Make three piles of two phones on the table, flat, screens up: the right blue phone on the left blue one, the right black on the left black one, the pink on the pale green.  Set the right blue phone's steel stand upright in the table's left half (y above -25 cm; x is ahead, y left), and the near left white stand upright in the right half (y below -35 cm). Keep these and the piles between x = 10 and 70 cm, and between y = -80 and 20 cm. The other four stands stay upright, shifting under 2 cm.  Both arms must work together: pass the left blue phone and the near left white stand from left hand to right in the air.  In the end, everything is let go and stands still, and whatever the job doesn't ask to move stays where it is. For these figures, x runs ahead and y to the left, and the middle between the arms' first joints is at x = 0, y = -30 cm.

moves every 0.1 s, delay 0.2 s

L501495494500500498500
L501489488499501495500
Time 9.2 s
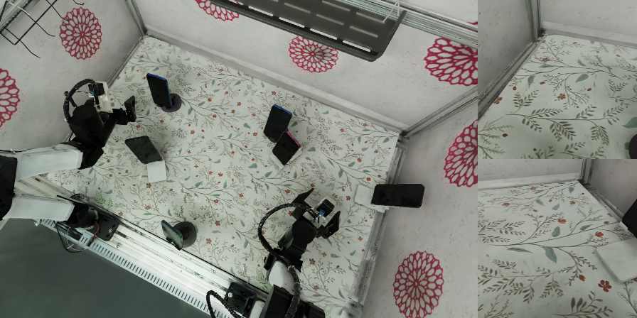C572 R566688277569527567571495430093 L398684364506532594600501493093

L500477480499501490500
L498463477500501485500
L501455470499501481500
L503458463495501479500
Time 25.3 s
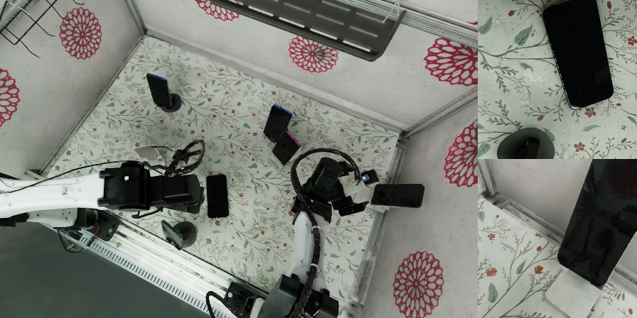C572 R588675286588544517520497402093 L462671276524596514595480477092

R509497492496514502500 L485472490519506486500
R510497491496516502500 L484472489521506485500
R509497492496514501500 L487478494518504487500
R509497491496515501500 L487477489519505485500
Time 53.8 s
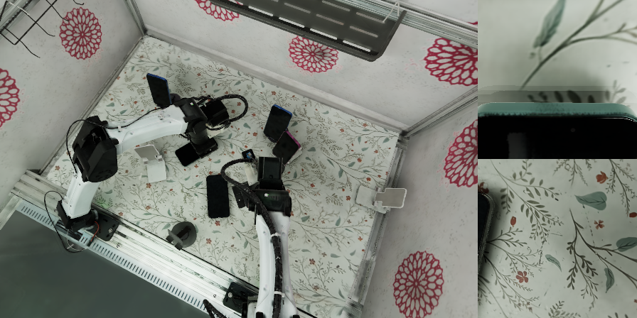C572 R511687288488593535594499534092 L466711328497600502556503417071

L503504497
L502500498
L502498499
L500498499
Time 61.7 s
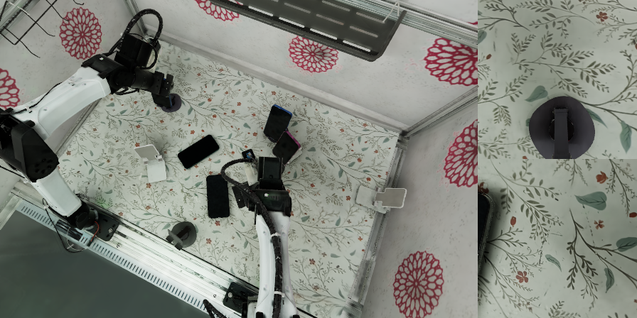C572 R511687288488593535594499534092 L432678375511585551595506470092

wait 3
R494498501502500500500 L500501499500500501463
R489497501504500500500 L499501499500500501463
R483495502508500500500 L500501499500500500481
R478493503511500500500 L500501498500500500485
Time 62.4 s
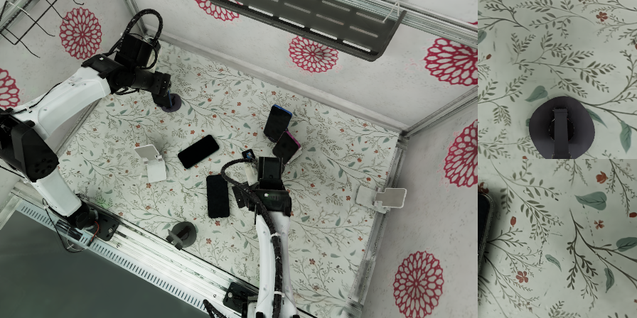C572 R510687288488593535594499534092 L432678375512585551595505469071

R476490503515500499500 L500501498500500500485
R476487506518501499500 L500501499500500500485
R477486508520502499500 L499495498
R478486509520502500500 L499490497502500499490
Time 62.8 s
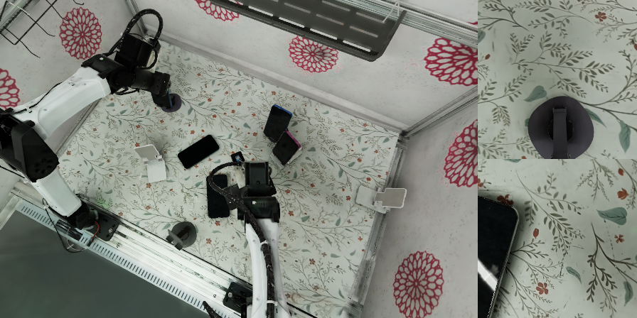C572 R503687288487590541593496537092 L432678375512585551595505469071

R480486511521503500500 L498481496504500498490
R481485512522503500500 L498471494506500497490
R481484512522503500500 L497457492509500496490
R481482513523503501500 L497443492512500494490
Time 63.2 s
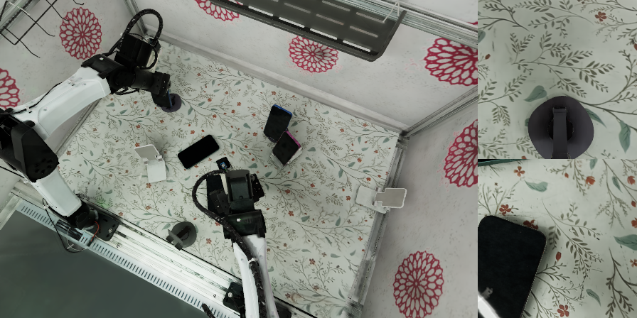C572 R494686288488582555592488538092 L432678374511585551595505469071

R489482513519503501500 L497448495511500494490
R489482512519503501500 L500452488503496493490
R487480512520503501500 L504457480494492492490
R482481510522502501500 L511466469488489489490
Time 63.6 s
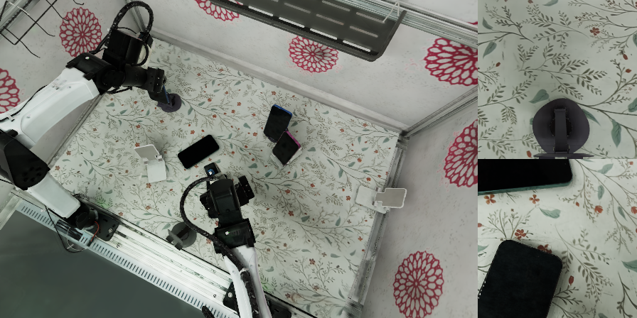C572 R489685289488575565591482538092 L431668373514582556595504470071

R480479510523502502500 L518475462485488487490
R482477511524503502500 L520497454481487488490
R481474512525503503500 L519506450478487488490
R488475511521503504500 L514503464484489490490
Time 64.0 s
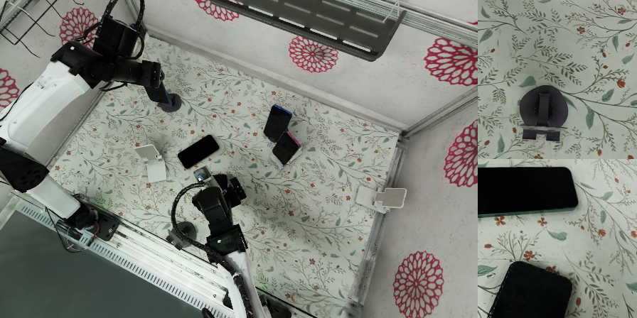C572 R482684290488566574589475537092 L434659366516585550597494478071

R488476511520504504500 L514501466486488490490
R487478511520504503500 L517501465486488489490
R487482508517503503500 L515500469489490491490
R485484507517502502500 L517503463487490490490
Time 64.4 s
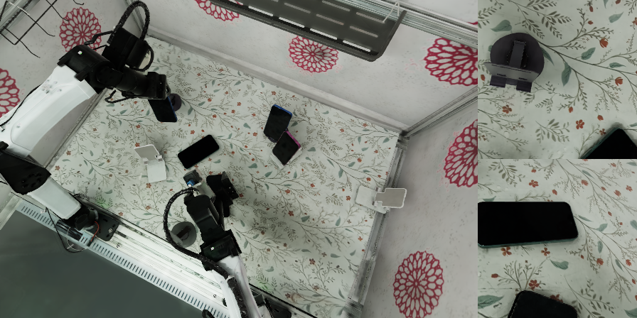C572 R476680292488553584589469533092 L439663353518592534598483492071

R485482508518503502500 L516505459486489490490
R485483507517502502500 L514502462487489490490
R484482506516502502500 L516498460487489490490
R486481506515503503500 L516495461488489489490
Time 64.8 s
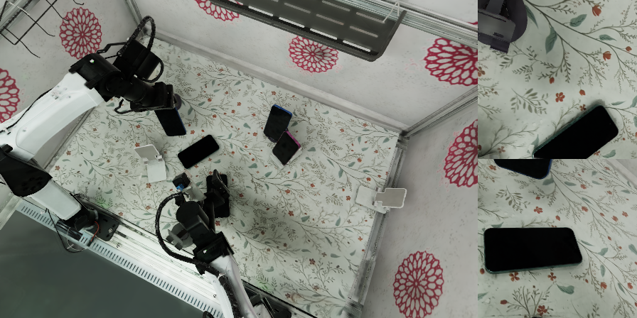C572 R469679293486544589588464531092 L445668343521595523597478503071

R485481506515503503500 L515496460489490490490
R490483505512503503500 L511495469491492491490
R497483505510503503500 L511493475493493492490
R501482505509503504500 L511492479495494492490
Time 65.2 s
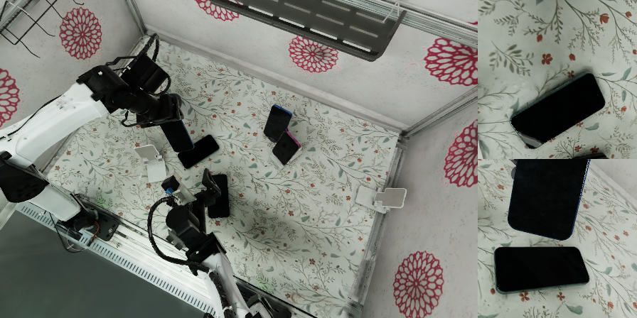C572 R464678294486537592588461529092 L449670332524596514596474513071

R501484504508503504500 L510492480496494493490
R501486503507503503500 L510491479496496493490
R501488503506502503500 L509490483497496493490
R501490502505502503500 L507490486497496493490
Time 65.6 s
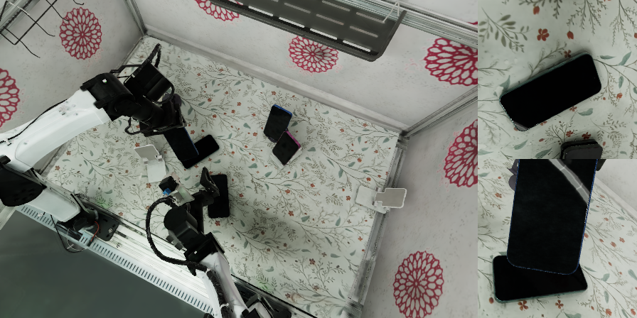C572 R464676294487533593588461526092 L451671328526596511594472519071

R501494501503501502500 L506490486497497494490
R501498500 L507490486497497494490
L507490485498498494490
R500502498 L506491487498498495490
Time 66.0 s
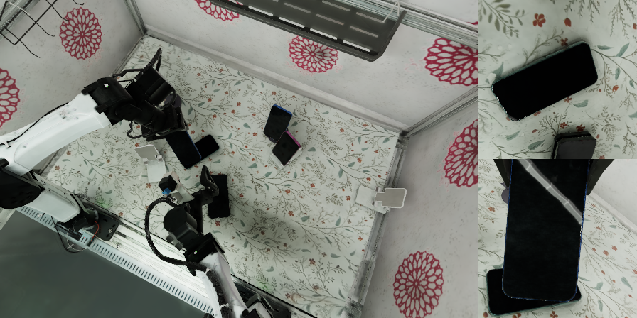C572 R464673295488529595590462523092 L453671325528596509593471523071

R500502498 L504490489499498495490
R500502499 L503489493499499495490
L502489494499499495490
L502489494500499496490
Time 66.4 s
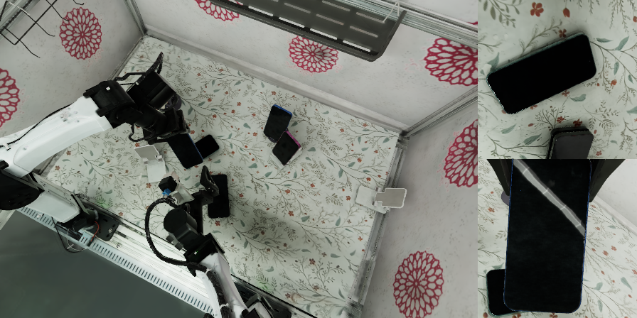C572 R464673295488529595589462523092 L454672323529595508592470524071

L502489494500499496490
L501490495500499496490
L501494496
L501499497
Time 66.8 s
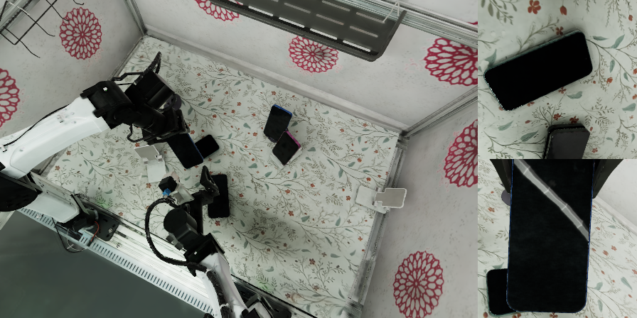C572 R464673295488529595589462523092 L454669323531595509591467525071

L501502499
L501502500
hold
hold
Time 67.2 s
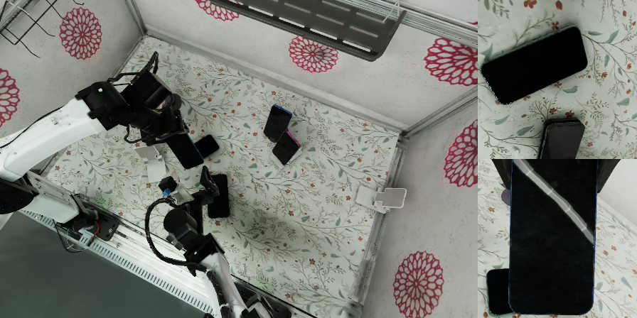C572 R464673295488529595589462523092 L454669322533594509591466525071

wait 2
R498502507
R496504515500499501500
R493506525501498503500
R491501531502498505500
R488491532505498507500
R487483526507497508500
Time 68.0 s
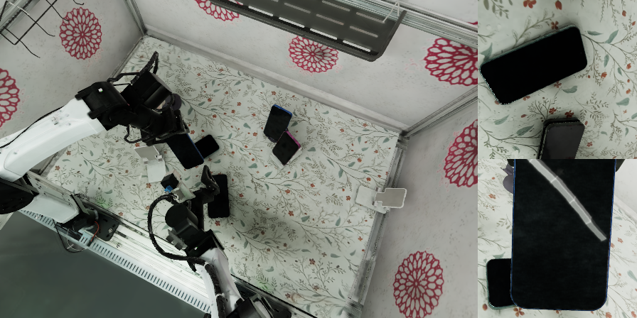C572 R465681299489534593589461525092 L454669322533594509591466525071

R488483523507497507500
R490486521506498505500
R491487520505499504500
R491487518505499504500
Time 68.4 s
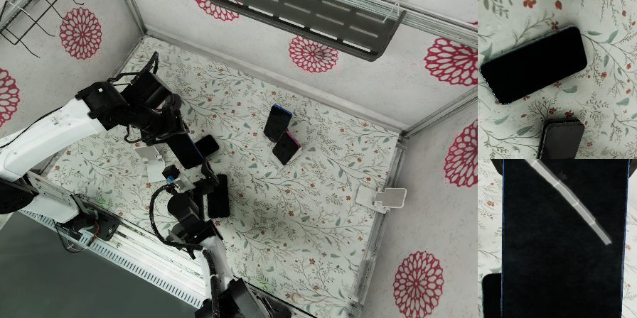C572 R463680304486532594590464526092 L454669322533594509591466525071

R492488517505499504500
R493489518505499503500
R494489518505499503500
R494488515505499503500
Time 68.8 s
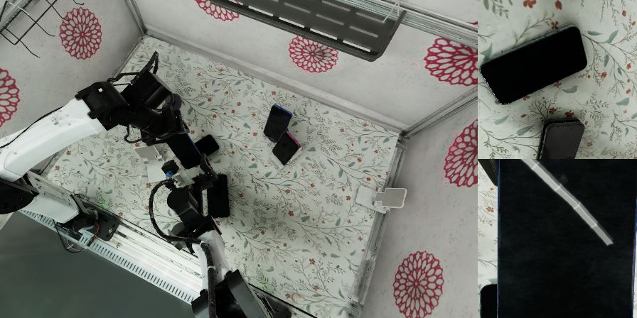C572 R462681307486532594590464526092 L454669322533594509591466525071

R494486512505499503500
R494486510505499503500
R495486510505499503500
R495487510505499502500
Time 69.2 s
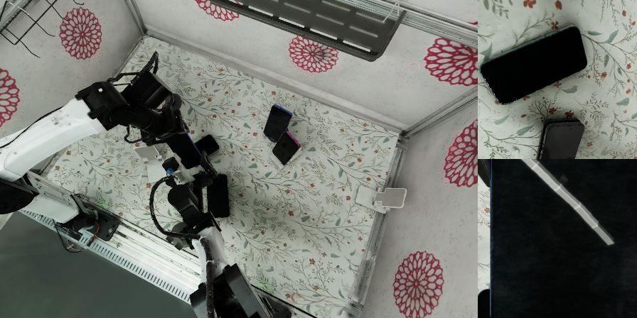C572 R462681309485532594590465526092 L454669322533594508591466525071

R495487509505500502500
R496488508504500502500
R498492504503500502500
R499496502
hold
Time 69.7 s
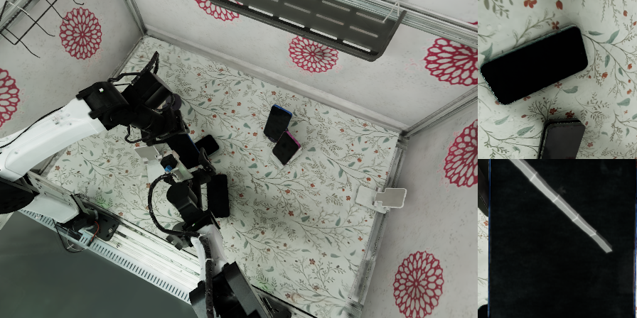C572 R460678311484528595591466525092 L454669322532594508591467525071

hold
hold
R500501500500500500463
R500501500500500500464
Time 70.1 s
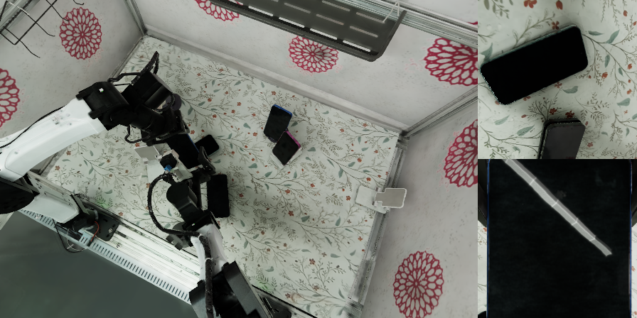C572 R460678311484527595591466525092 L454669322532594508591466525071

R500501500500500499480
R501501500499500499486
R501501500499500499485
R501501500499500500485
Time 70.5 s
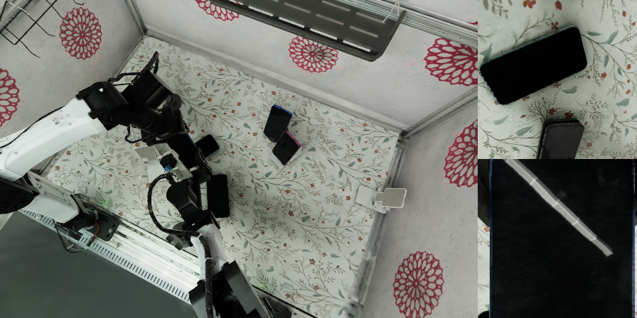C572 R460678311484527595591466525071 L454669322533594509591466525071

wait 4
L500500500500500500522
L500500500500500500522
L500500500500500500517
R498495500 L499502499
R497492500503500502490 L495493498
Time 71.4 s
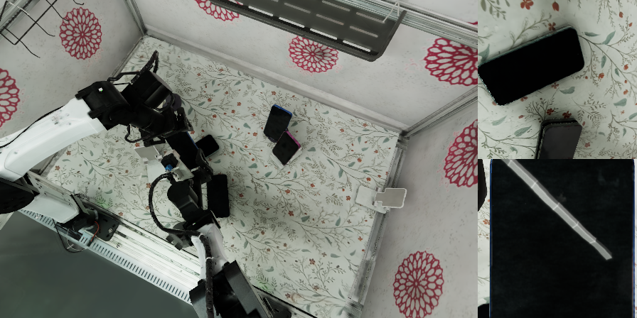C572 R461680311485530594590465526071 L455668322533594509590465525092

R497492501503500502490 L492484497
R498492501503500502490 L488473495
R498492501503500502490 L483467494
R505496496501501502490 L482465499503502503500
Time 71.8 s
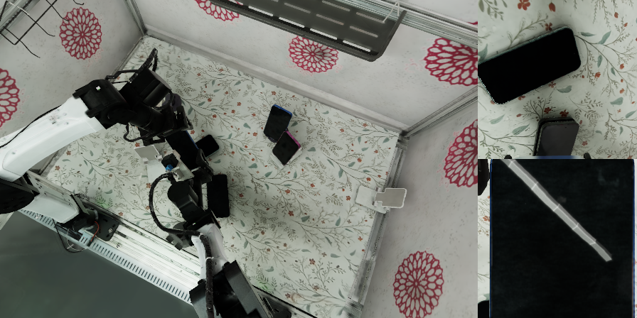C572 R461680311485530594590465526071 L455664323534593510590464525092

R513500492498502502490 L482464506508504504500
R524505485493503503490 L491476520511507504500
R533509479489504503490 L499491530512510505500
R534509479488505503490 L504504534511510506500
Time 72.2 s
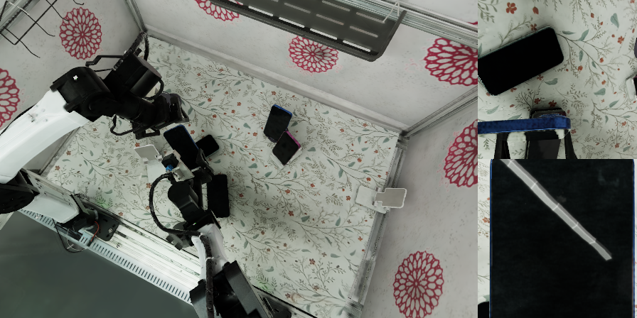C572 R462680310485531594591466526071 L454651324538591515590460519092

R535514476485505503490 L510514534510510505500
R536521471482505502490 L515512533511509503500
R538525469480505502490 L517506533513508500500
R540526467478505502490 L512501526511505499500
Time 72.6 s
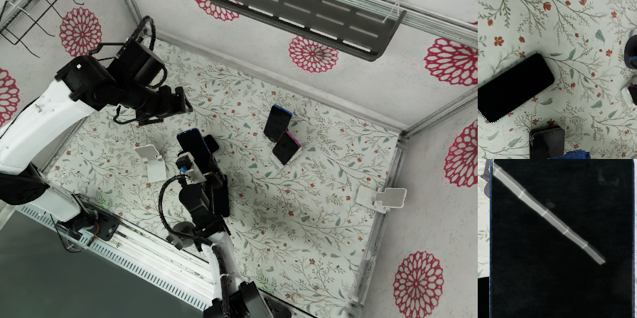C572 R471679306488537592593472523071 L457653331537591518592461508092

R540527466476505502490 L505499519508502500500
R536528467477504502490 L500499513506500500500
R536530464475505502490 L498500511504500501500
R536533462474504502490 L498501510503500501500
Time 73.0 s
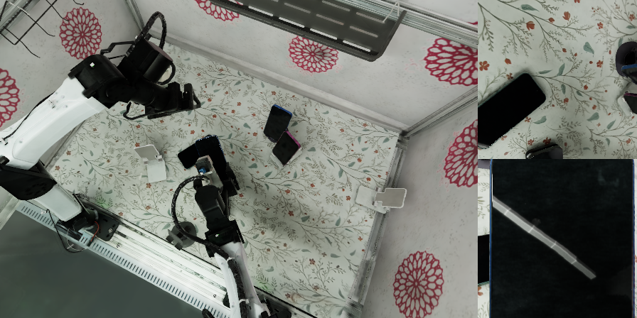C572 R483681301493549587596478520071 L462654336539589522592460500092

R533531463475504502490 L497502509503499501500
R533530462475504502490 L497502508
R532529461475504503490 L498502506
R527525465478503503490 L498503502
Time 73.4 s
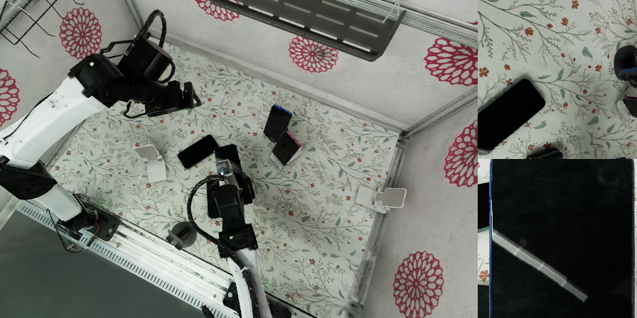C572 R496686293497566575597485517071 L462653338539588525591460498092

R527524466478504503490 L499504500
R526525467477503504490 L499504499
R522521470479502504490 L499503498
R517528473480501503490 L499503498
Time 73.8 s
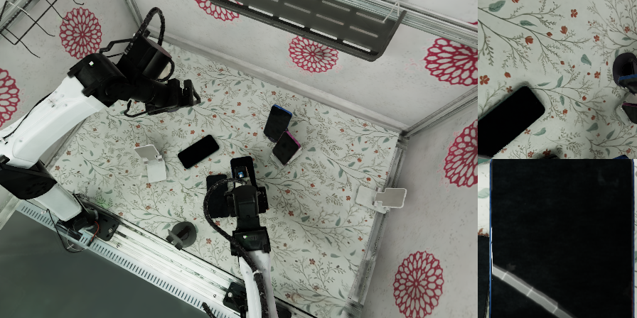C572 R507692286500578562599492511071 L462653339539588527591460498092

R510536474480500503490 L499502499
R507540475480500503490
R507536476481500503490
R503525479486499503490
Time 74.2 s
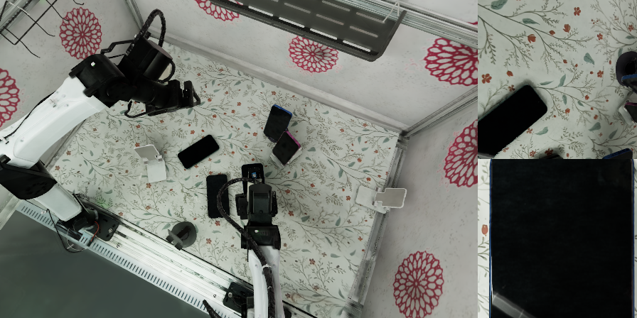C572 R513699282500586552600496507071 L461654339539588526592460499092

R500522482489498502490
R497520484492498502490
R497523484492498502490
R497524484493498501490
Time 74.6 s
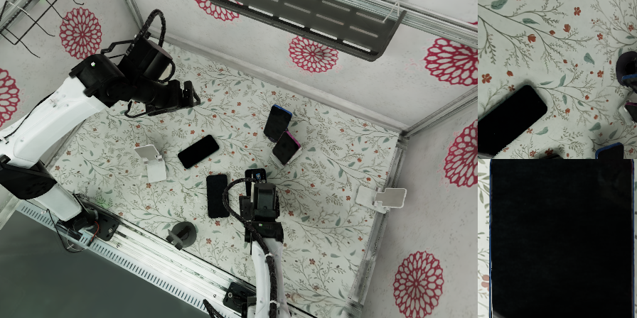C572 R514703281500588547600497506071 L461654339539588526592460499092

R497525482492498501490
R497524482492498501490
R498523483492498501490
R498523482493498501490
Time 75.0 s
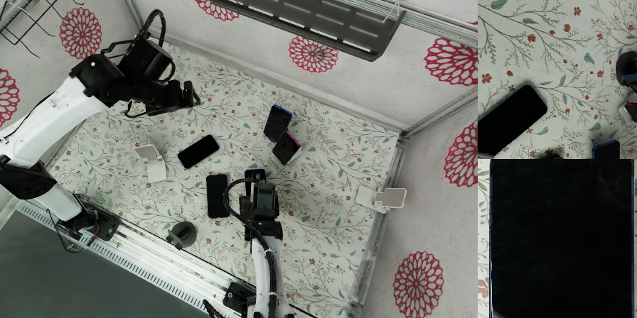C572 R514706281499589546600497506071 L461654339539588526592460499092

R498520481493498501490
R497518481492498501490
R497515482492498501490
R497515482492498501490
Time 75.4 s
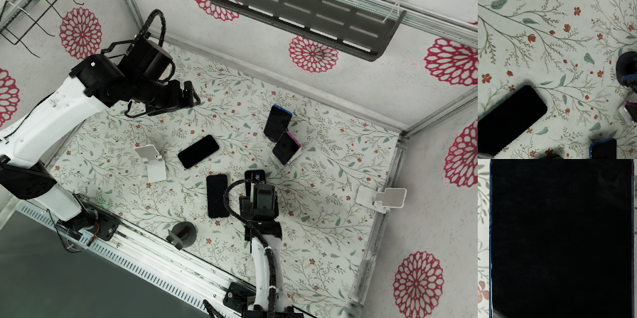C572 R514708281499588547600497506071 L461654339539588526592460499092

R497514482492498501490
R497514482492498501490
R498514483493499501490
R498512484493499501490
R499508488495499501490
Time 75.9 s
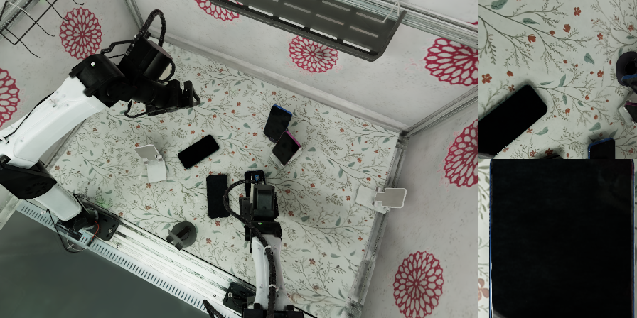C572 R514710280499589545600498507071 L461654339539588526592460499092

R499503494497499501490
R499501496
R500501496
R500501497
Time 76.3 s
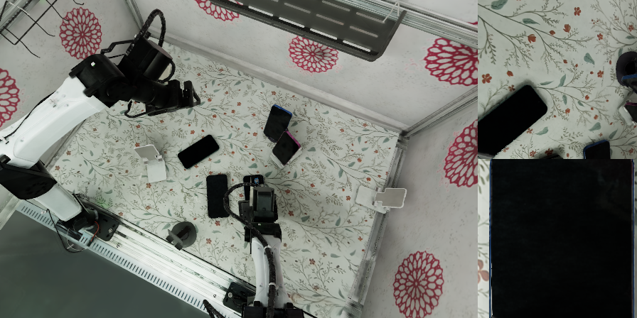C572 R514712278498591542600499508071 L461654339539588526592460499092

R500501497
R500502497
R500501497
R500501497
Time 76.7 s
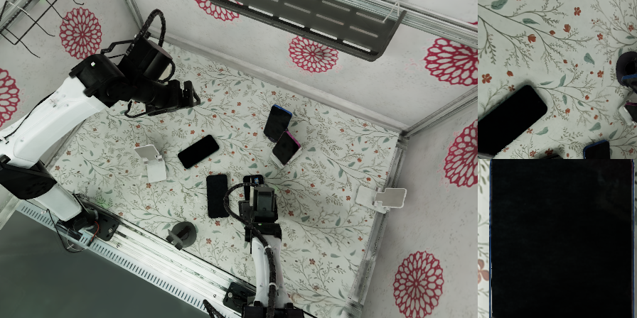C572 R513712278497591542600499508071 L461654339539588526592460499092

R500501497
R500501497
R500501497
R500501497
R500501497
R500501497
R500501497
R500501497
R501501498
R501501498
R500502499
R501501499500501499522 L507503496502502500500
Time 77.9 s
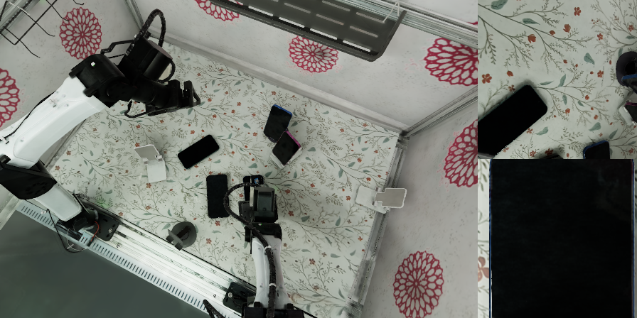C572 R513711277497591542600499508071 L461654339539588526592460499092

R501500500500500500522 L514506492505503500500
R501499503502500499517 L525511487510506499500
R501497508504500499500 L533513483515508498500
R501488507504501500500 L539508482521510496500
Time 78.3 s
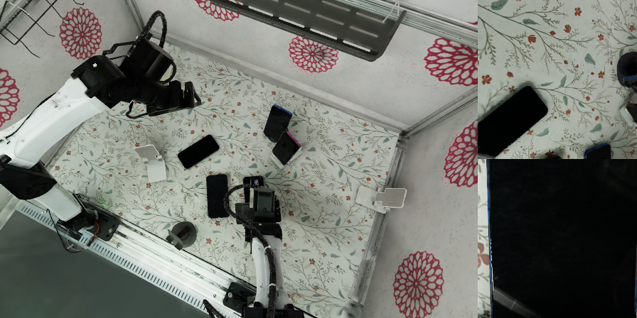C572 R513712275497592539600500509092 L463657337537589526592462497092

R501479506504501500500 L542501486525510493500
R501479506504501500500 L533492495523507492500
R501468512507501499500 L534491497524508492500
R502460516508501499500 L536492495526509492500
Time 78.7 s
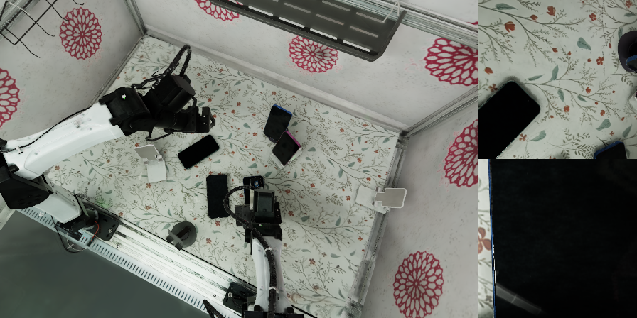C572 R513711272497594535600500509092 L473666328540585534591464481092

R504455516513503500500 L539496491528511492500
R507454514516506501500 L543497487529513492500
R513466509520510503500 L544494488530513491500
R517476507522513504500 L544492491531512490500
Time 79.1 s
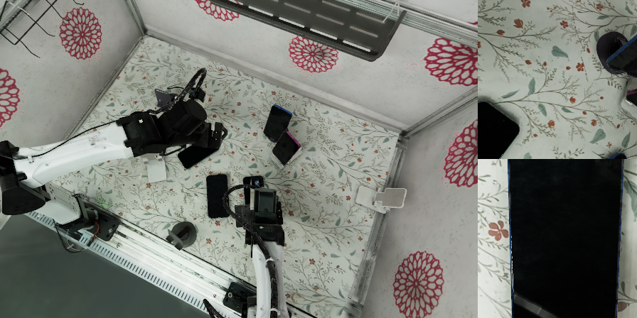C572 R514701272497592539600500508092 L483671324547576544587468464092

R521488505524515505500 L545494491531511490500
R523490509527515505500 L546499490531511491500
R528483513529513504500 L547506488530512493500
R533476515530512503500 L545509486529512494500
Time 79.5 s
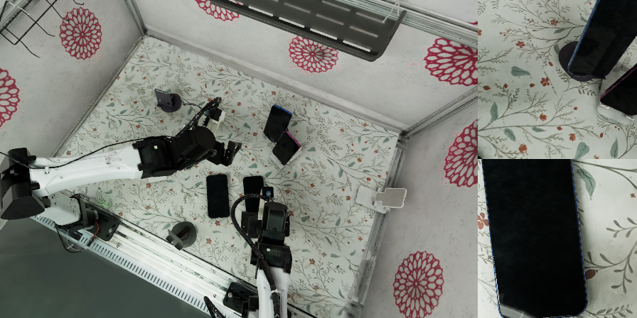C572 R520701266500587549600504493092 L494672319559560554579474444092

R524472521526507501500 L532502491522508494500
R513474524521502499500 L532498490522507493500
R504477525516498498500 L532496490521507492500
R503480523514498497500 L532500488520507493500
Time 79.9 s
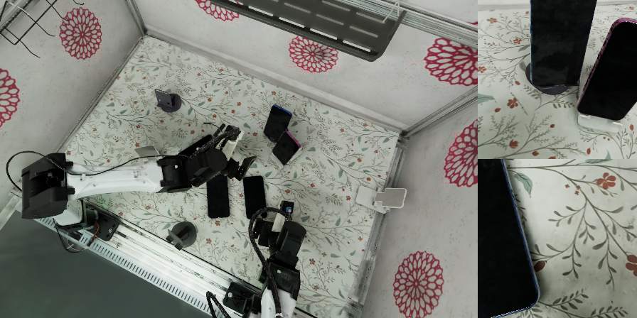C572 R528700264504580560597510480092 L505678314566548558571485431092

R503481521513498496500 L528504486517506495500
R504482521513498496500 L524500488514505495500
R504483519512499496500 L521495490512504494500
R504485516510499497500 L519492492510503494500
